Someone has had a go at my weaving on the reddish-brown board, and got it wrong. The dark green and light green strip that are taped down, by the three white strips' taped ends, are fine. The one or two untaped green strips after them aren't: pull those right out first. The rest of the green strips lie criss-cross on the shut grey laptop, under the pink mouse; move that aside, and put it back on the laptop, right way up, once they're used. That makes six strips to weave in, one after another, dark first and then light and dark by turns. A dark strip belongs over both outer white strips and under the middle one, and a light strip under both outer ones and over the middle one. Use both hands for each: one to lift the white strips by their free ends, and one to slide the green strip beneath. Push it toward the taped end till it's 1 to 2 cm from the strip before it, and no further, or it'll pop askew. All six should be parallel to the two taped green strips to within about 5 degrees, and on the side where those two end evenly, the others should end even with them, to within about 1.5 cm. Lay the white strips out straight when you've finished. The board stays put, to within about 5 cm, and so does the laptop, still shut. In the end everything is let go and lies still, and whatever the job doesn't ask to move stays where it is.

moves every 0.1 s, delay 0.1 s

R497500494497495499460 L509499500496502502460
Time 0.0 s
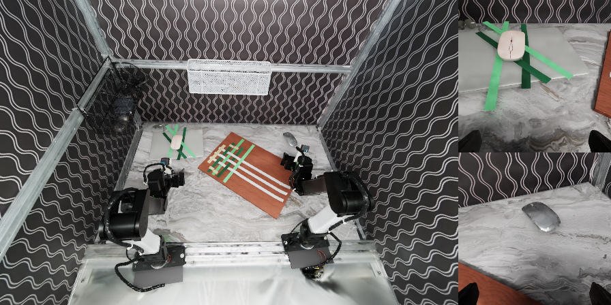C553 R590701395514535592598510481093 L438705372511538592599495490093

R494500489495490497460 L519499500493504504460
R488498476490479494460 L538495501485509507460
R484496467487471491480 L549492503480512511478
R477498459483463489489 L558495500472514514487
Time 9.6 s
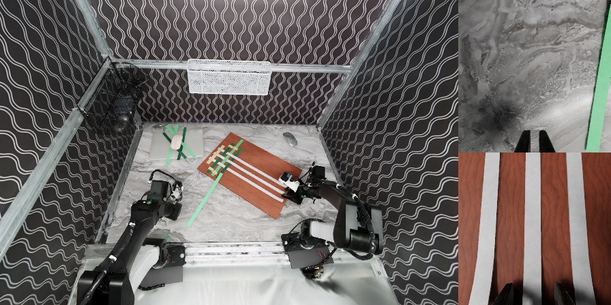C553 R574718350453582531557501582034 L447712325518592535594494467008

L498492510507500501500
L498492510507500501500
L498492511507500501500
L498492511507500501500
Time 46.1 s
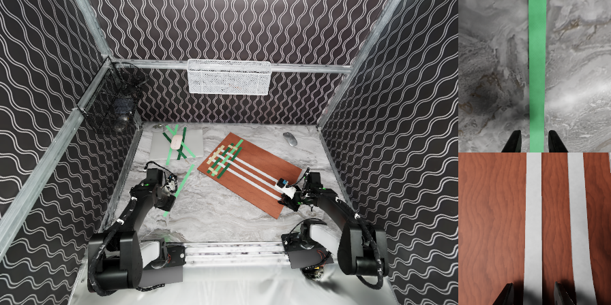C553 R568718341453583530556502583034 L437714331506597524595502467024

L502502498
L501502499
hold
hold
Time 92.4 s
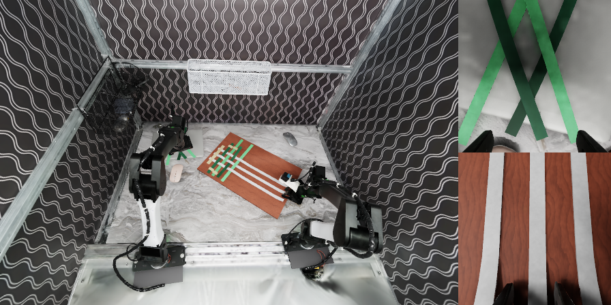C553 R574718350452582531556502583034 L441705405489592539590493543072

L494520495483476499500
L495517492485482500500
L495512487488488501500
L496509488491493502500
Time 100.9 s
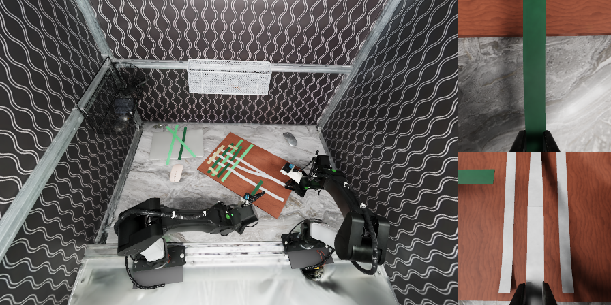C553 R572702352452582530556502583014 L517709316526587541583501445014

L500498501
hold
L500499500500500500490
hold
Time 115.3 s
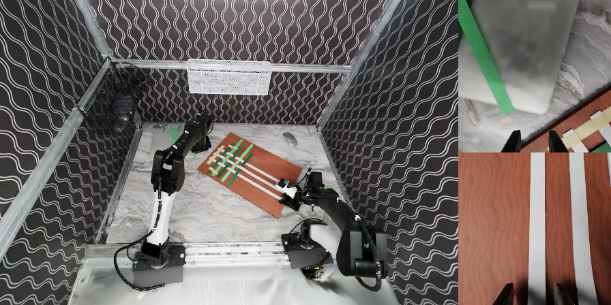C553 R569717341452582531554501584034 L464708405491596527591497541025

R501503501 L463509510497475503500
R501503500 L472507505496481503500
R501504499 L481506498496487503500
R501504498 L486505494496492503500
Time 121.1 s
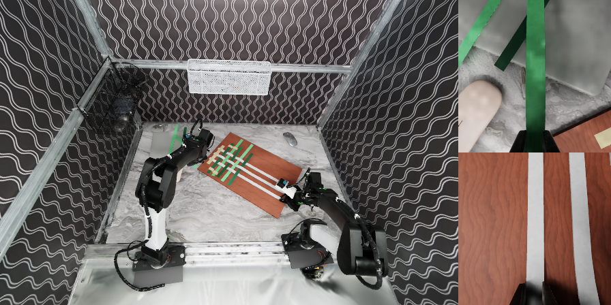C553 R569718342453583531555500583014 L459705385470586541587507549014

L547483447507526495500
L546485445506526495500
L545487443505526495500
L545488442504526494500
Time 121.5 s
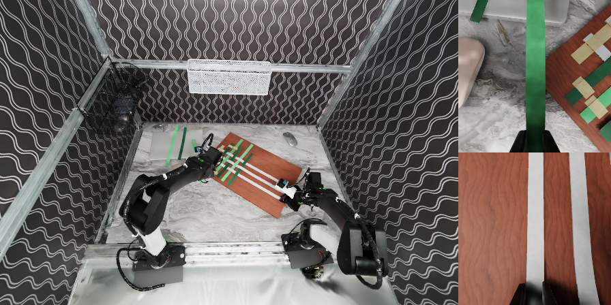C553 R569718342453583531555500584014 L472704365482585549597505525014

L544490440503525495500
L544491439502525495500
L543492437501525495500
L539494436501524495500
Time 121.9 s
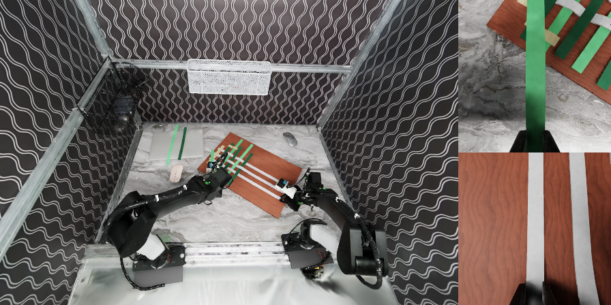C553 R569718342453583531555500584014 L486704345497585553600504498014

L536496435501522496500
L532499436500520496500
L528501439499518497500
L523503441498517498500
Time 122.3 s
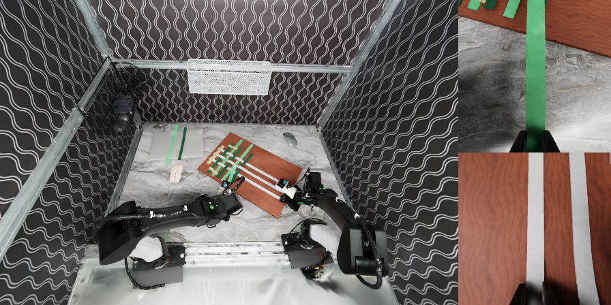C553 R569718342453583531555500584014 L499705324513585551596503471014

L521503442498516499500
R500489502 L517504447498514499500
R499478503 L514505453498512499500
R497464505 L509506466498509500500
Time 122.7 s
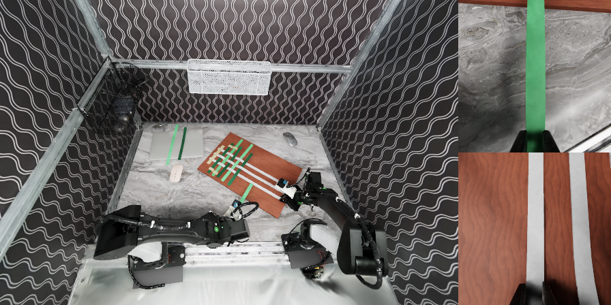C553 R569717342453583530555501584014 L507707306524586545587501451014

R494455506 L506505475498506500500
R494459506 L503501486499503500500
R495468504 L502499492
R499484501498503500500 L502498495
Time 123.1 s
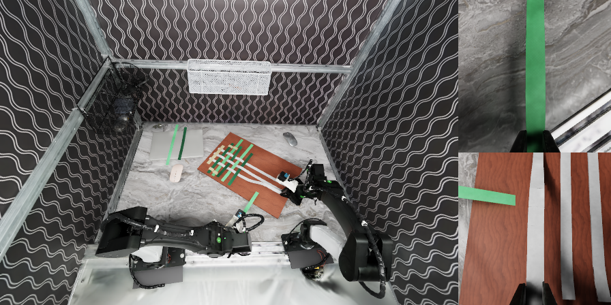C553 R567704344451582530552500585014 L509709299526587542584502446014

R501493500499503499500 L501497496
R502497500499503499500 L501497497
R501498501 L502497496
R501498501 L501497497
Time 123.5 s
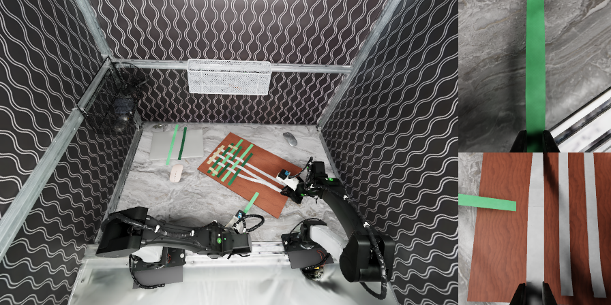C553 R566702344451582529553501585014 L509709298526587542584502446014

R501497501 L501497498
R501497502 L501497499
R500497502 L501497500
R500498502 L501497500
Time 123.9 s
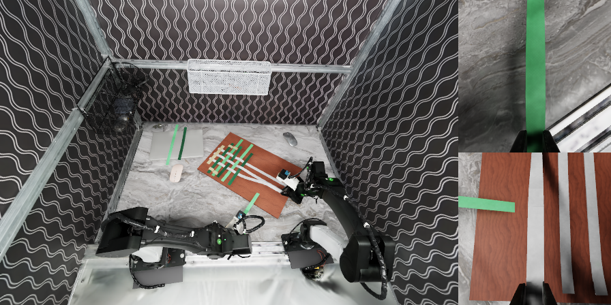C553 R567702343452583529555502584014 L509709298526587542584502446014

R501498502 L501497500
R501499502 L502497500
R501499502 L502497500
R501499502 L502497500
R501499502 L502498500
R501499502
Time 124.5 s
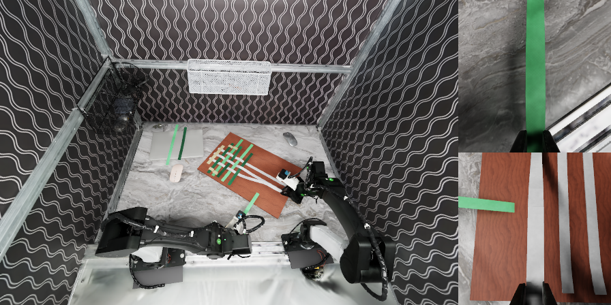C553 R566702343452583529555502584014 L509709298526587542584501446014

R501500502
R501500502
hold
hold
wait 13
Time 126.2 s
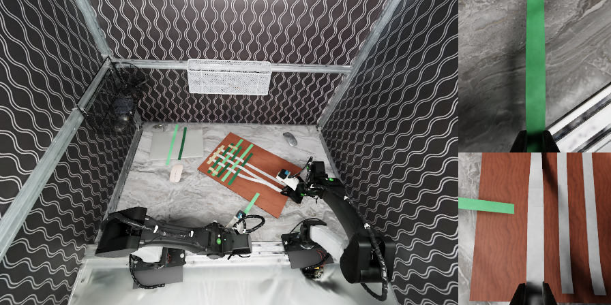C553 R566701344452583530555501584014 L509709298526587542584501446014

hold
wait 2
L500502500503500497500
L501504501507500494500
L500506502510500493500
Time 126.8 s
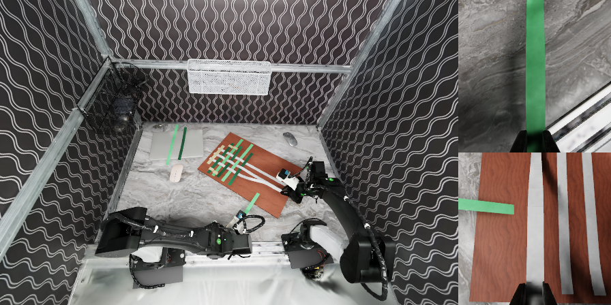C553 R566701344452583530555501584014 L510709298528586542584500445014

L497506504511499493500
L498503507510498494500
L500501507509497494500
L500500507507497495500
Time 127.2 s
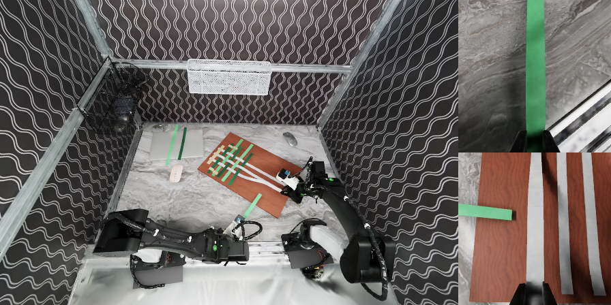C553 R566701344452583530555501584014 L510711297533581548582500443014

L498501506505497497500
L495502505504497499500
L494503504503498500500
L494503504503498500500
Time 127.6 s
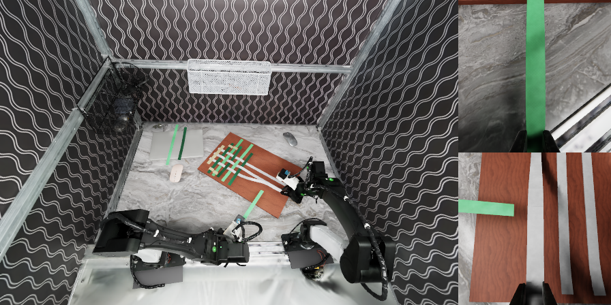C553 R566701344452583530555501584014 L512710298535578551583499444014

L493504504
L494503503
L497501502
hold
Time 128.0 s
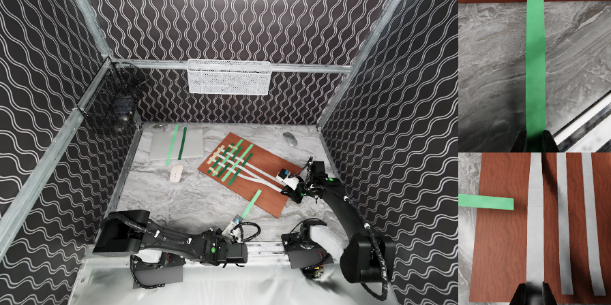C553 R566701344452583530555501584014 L510711298534578553584501445014

hold
hold
hold
hold
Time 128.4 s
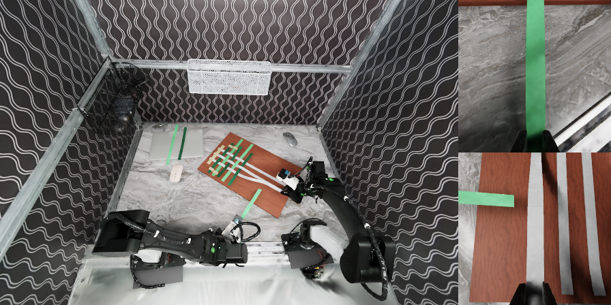C553 R566701344452583530555501584014 L510711299534577554584500446014

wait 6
L502506502498500501500
L505512505498500502500
L512514514
L518516522
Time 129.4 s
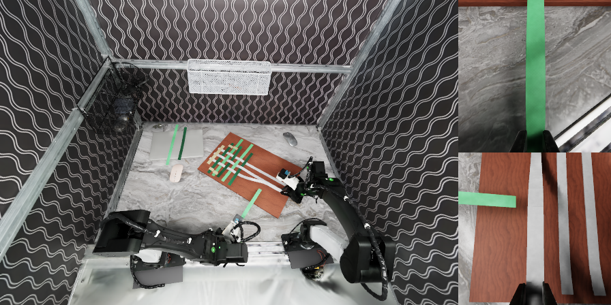C553 R566701344452583530555501584014 L511711300534577554584500447014

L525512528499502501500
L532506530500503498500
L537501529499504497500
L537499528499505497500
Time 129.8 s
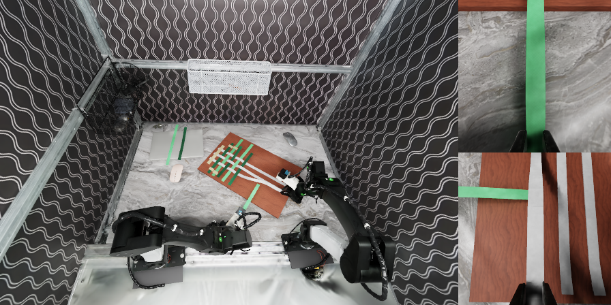C553 R566701344452583530555501584014 L514716309530578555586503449014

R502507499 L533500523497505498500
R504514498 L528501518496505500500
R506525497 L520502510497505500500
R507532496 L514502503497505500500
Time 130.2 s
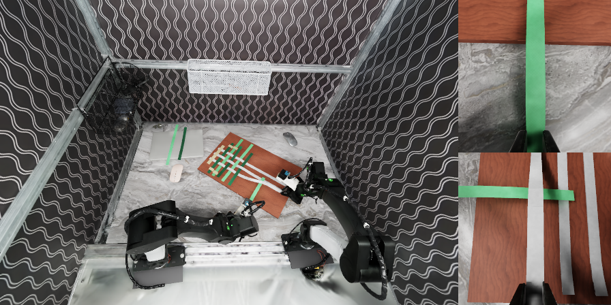C553 R567704343453583530555501584014 L521716318531578554586501449014

R505529498 L508503499498504500500
R502523500503498501500 L507503499498503500500
R499516502504497501500 L507503500498503500500
R499513502504498502500 L507502500498503500500
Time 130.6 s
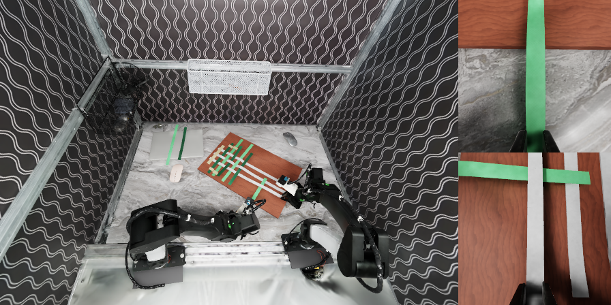C553 R569713342454584529555502583014 L522716318532579553585501447014

R499510502503498502500 L506502501
R499508502502499502500 L506499501
R498505502 L504499501
R498502501 L503499500
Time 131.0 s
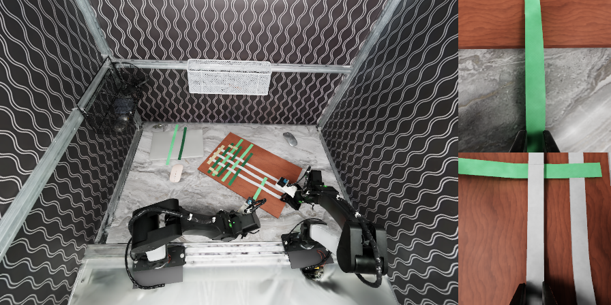C553 R569717342453583529554501584014 L523717318533579551584500446014

hold
hold
hold
hold
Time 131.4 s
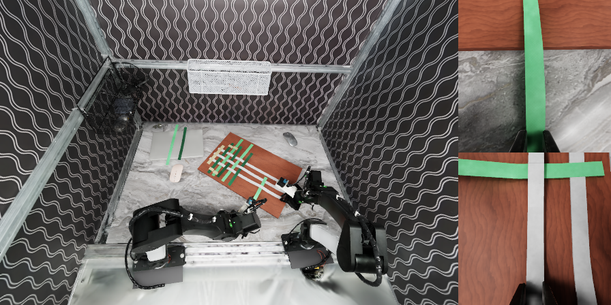C553 R569717342453583529554501584014 L524717318533579551584500445014

hold
hold
hold
hold
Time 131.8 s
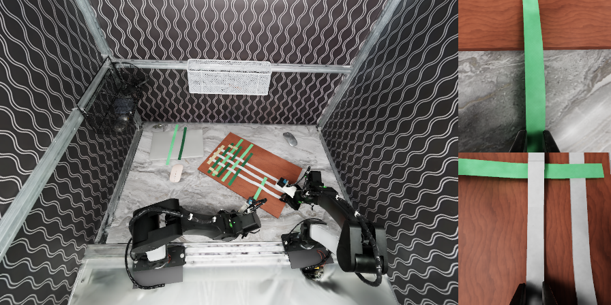C553 R569717342452583530554501584014 L524717318533579551584500445014

hold
hold
hold
hold
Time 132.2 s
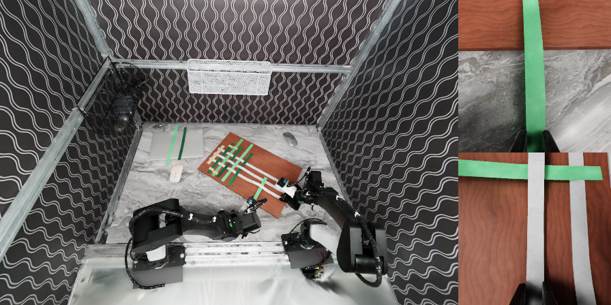C553 R569717342452582530554501584014 L524717318533579551584500445014

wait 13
R501501500500500500521
R501501500500500500521
R500501500500500500513
hold
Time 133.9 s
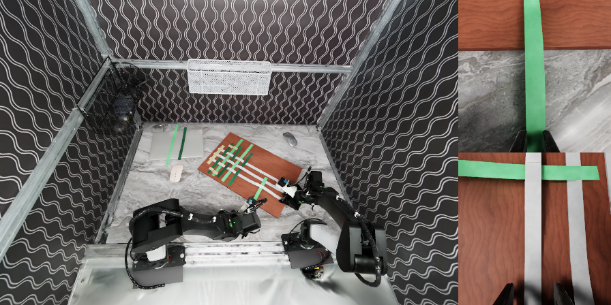C553 R569717343452582531555501584034 L524717318533579551584500445014

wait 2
R500493499
R500485499
R504481505
R508479513
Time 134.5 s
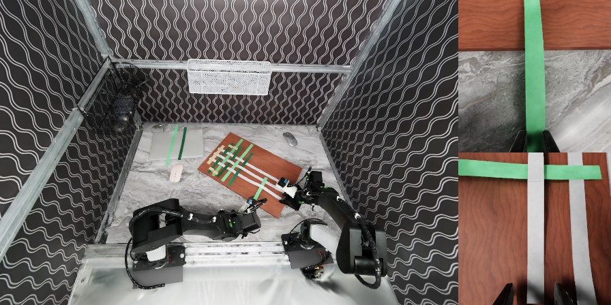C553 R569716342452582530555501584034 L524717318533579551584500445014

R517486525
R523493532
R524495536
R522493537502496501500
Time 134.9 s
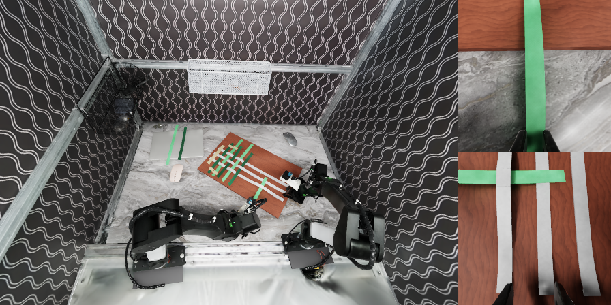C553 R575713350454584529557503582034 L524717318533579551584500445014

R516497531504496501500
R511503524504496501500
R504509513503497501500
R501510508502498502500
